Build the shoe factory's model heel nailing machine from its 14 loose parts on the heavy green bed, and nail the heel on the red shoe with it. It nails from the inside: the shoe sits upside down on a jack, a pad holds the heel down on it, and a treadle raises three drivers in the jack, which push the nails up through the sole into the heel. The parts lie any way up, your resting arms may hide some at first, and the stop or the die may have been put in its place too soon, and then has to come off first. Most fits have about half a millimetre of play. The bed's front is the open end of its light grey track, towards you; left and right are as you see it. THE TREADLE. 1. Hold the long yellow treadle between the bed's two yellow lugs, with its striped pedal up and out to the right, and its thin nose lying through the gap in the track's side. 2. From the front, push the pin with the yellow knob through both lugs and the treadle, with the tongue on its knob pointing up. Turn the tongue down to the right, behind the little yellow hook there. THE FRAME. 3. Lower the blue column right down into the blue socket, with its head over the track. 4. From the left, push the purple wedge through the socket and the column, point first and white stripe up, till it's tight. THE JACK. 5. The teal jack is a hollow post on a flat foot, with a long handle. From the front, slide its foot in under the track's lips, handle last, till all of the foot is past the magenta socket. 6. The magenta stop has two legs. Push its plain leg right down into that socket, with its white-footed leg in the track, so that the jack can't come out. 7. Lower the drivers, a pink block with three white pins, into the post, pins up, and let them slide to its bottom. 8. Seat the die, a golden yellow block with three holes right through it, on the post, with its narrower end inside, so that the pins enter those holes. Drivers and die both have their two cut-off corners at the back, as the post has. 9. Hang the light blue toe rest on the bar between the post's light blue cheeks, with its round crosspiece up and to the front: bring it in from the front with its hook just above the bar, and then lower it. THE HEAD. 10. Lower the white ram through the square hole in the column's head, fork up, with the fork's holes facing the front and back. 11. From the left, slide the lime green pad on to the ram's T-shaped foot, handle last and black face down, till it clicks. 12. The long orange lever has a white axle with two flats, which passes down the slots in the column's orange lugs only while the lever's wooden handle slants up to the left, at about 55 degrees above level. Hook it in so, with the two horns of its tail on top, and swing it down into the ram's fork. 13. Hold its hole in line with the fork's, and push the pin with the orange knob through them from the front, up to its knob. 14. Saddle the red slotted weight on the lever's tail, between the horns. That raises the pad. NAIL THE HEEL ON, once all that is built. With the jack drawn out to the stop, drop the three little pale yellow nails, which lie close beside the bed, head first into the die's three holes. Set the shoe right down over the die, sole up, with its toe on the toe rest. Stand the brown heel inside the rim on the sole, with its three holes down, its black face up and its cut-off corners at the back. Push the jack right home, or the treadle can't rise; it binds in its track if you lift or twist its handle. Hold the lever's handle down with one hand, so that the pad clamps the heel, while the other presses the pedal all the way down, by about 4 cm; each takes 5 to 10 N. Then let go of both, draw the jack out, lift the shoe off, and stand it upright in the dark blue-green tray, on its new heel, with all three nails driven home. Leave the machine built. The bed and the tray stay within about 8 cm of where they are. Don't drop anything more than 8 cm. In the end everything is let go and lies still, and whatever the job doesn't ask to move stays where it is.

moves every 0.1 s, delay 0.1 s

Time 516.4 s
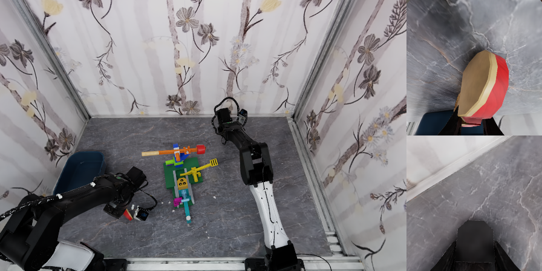C550 R546723441545569557578501437039 L415715339462591516462500408021

R500482498 L500480499
R500465497 L501464504502501498490
R500450495499499501490 L505449512507501496490
R496430489499495502490 L509436522514502492490
R491413486500491503490 L509432525518502490490
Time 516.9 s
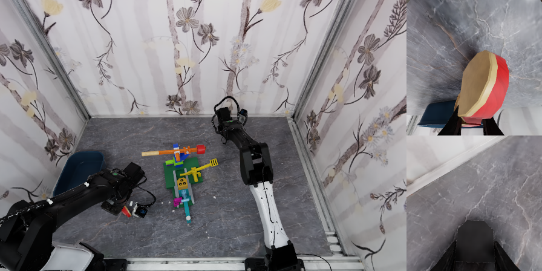C550 R546721439546571554578497437039 L415706341463591519462504408021

R490419490502491504490 L506452517513502493490
R486423483501486505490 L504452517515502493490
R481436473497481505490 L504448519517502492490
R478451467494478505490 L504439522521502490490
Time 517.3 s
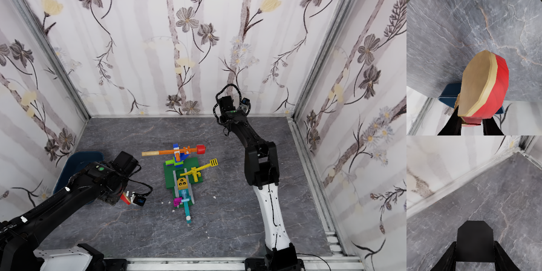C550 R545701435541571557583498444039 L417692346469590532462520410021

R475452469496477505490 L505435522523502489490
R474455474498478506490 L504442518521503491490
R473461474499478506490 L504445514519503491490
R473466474500478506490 L504444513520503491490
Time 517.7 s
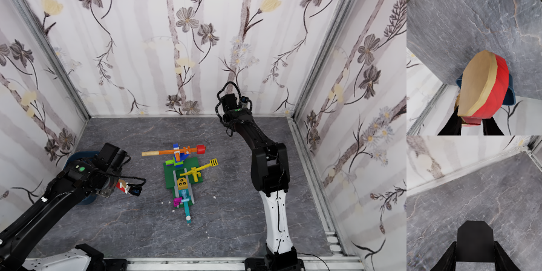C550 R541693425529576558591496459039 L417676350476584549464539415021

R474469474500478506490 L504442512521503491490
R472467477502478506490 L504439509522503490490
R471466478504477507490 L503438507523504489490
R472468478505478507490 L503439506523504489490
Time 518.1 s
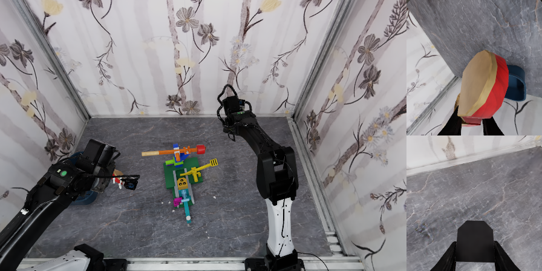C550 R537690416517581556597496476039 L417663351482577561465553422021

R472471477505478507490 L504437503524504489490
R472472478506477507490 L506434502525505489490
R472474479506478507490 L506435502525505489490
R472475478506477508490 L507433497526507488490
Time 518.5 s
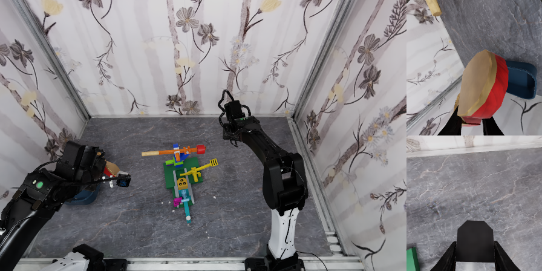C550 R533689407505583556600499494039 L416651349488569572468566432021

R471476477507476508490 L507432494527508487490
R472477478507478508490 L507435493526508487490
R471478476508476508490 L509434489527510487490
R469479475509475508490 L512434485527512487490
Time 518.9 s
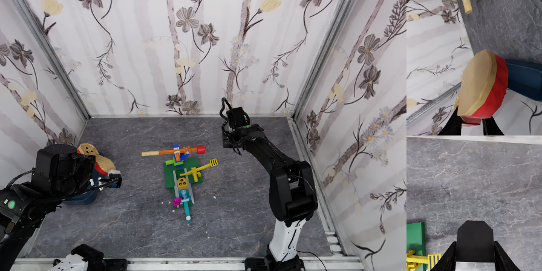C550 R530689398492583555599502512039 L416639345497557582471578444021

R473480478508478508490 L512439487525511488490
R471481475509476508490 L516440482525515487490
R469483472510473509490 L520443477525518486490
R473483478509478508490 L518449481522516488490
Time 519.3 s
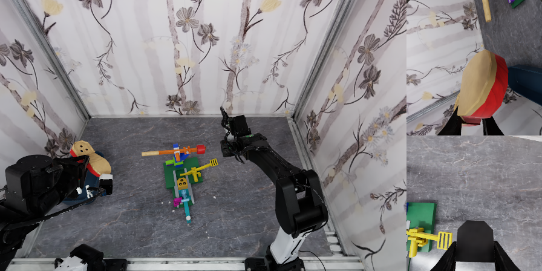C550 R526691389480582553595504530039 L417631338509545589474587458021

R472483476510476509490 L523455479521519489490
R470483475511475509490 L528462478520522489490
R474484478509479508490 L524465482518519490490
R472485475510477509490 L528471479517521490490
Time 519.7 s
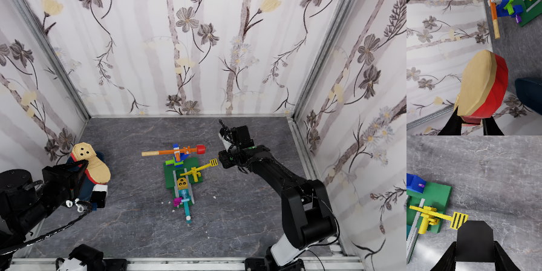C550 R522694379468581550588506547039 L421626331526536590477592470021

R472486474512475510490 L533476479516524491490
R476487477510478509490 L530477482515521492490
R474487474511476510490 L531480481513523491490
R472486473512474511490 L535483480512525491490
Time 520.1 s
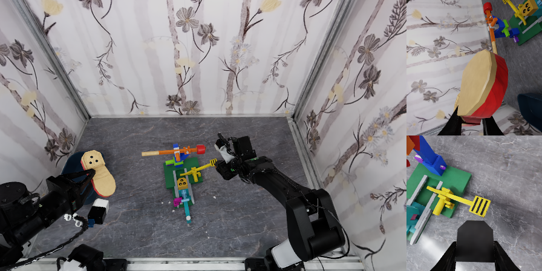C550 R519697371457578546578507562039 L428629326542532585478594475021

R475486476511478510490 L530482483512521492490
R474486474511477511490 L531486482511523492490
R473487473513476512490 L533488481510524491490
R477487476511479511490 L528487485509520491490
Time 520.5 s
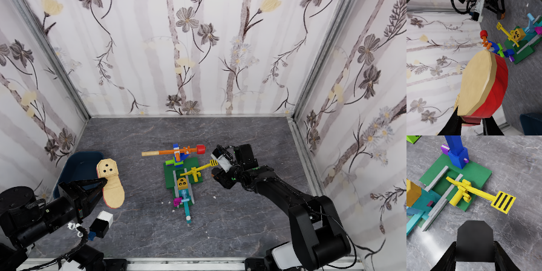C550 R516700363446574541566507575039 L435634322558532575477595477021

R476488474511477511490 L530490484508521491490
R475486475513476512490 L533491483507522490490
R477487476512478511490 L529490485507520490490
R477488476511477512490 L529493486505519489490
